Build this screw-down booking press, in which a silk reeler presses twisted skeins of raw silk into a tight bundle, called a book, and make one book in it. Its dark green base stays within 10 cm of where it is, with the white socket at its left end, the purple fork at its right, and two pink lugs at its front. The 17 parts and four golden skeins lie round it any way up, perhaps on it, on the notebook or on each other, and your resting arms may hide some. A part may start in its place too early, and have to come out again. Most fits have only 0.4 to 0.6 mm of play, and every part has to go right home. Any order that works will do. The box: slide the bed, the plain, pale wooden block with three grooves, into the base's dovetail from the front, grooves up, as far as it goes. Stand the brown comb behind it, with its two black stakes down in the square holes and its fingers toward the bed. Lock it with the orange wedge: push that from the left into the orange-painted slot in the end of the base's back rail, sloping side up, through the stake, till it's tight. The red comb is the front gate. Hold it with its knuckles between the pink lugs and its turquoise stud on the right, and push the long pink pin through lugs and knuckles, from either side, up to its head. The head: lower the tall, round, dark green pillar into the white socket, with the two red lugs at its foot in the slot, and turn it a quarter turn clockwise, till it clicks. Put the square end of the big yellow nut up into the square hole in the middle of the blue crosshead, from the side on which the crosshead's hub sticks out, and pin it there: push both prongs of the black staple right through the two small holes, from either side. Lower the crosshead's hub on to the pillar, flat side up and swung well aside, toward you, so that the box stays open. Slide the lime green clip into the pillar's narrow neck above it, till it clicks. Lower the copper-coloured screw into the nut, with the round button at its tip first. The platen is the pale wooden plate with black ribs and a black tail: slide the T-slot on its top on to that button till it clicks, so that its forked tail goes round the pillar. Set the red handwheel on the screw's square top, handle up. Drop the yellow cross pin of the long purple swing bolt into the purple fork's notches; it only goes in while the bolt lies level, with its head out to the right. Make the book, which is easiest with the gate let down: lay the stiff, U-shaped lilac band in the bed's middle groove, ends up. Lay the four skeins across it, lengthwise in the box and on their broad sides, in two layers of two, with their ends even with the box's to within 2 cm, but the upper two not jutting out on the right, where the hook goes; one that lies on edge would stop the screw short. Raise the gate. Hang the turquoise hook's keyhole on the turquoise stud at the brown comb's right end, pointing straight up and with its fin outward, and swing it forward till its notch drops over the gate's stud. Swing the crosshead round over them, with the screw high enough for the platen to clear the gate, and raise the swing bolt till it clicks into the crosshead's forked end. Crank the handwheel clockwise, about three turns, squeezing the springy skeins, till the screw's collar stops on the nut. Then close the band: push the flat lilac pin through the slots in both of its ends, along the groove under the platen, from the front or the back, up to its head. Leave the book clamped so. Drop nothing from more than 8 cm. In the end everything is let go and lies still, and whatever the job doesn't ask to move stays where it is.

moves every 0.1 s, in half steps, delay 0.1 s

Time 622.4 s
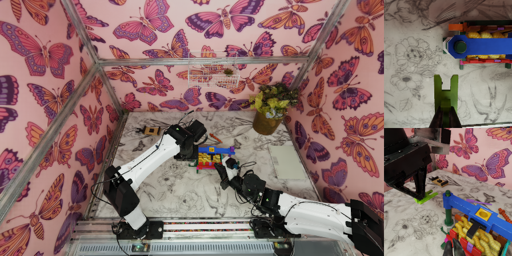C551 R523672333434515573574500567000 L493676347503597522600499493009

L510482494505494503492
L497488503505492503492
L492496508505494503492
L489502510505496503492
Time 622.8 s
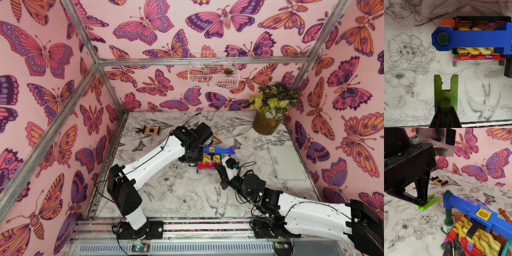C551 R523672333434515573574500567000 L496676345503597522600498494009

L491506510505496503492
L489510510505496505492
L491510512505498503492
L491506512507498504492
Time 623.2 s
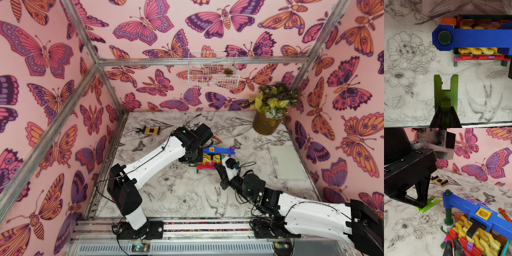C551 R524672333434515573574500567000 L496678345502598522600499495009

L489502510505498503492
L491494510507498504492
L489492510505498503492
L487492509505498503492
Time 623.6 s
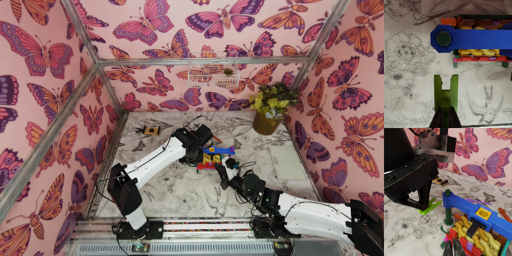C551 R524672333434515573574500567000 L497680345502598522600499495009

L488492507505498503492
L490494506505498503492
L493494504
L495494503
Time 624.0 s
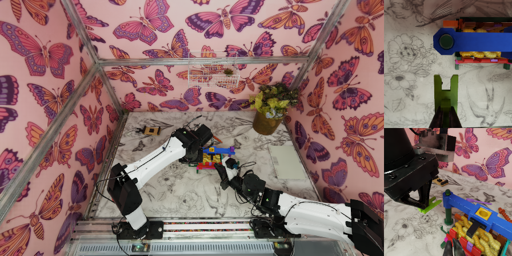C551 R524672333434515573574500567000 L496679346501597523600500495009

L498494501
L500494500
L500494500
L502494500
